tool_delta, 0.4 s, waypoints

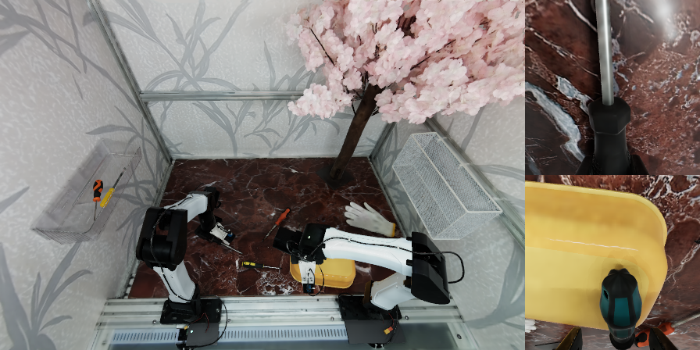R 151 777 278, 12 95 27, -99 11 6, 48. L -218 865 382, -3 99 -13, -44 -13 -89, 25. Camera 886, 0 77 64, 100 0 0

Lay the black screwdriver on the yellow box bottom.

R462484474492506563501 L506511444496502489489
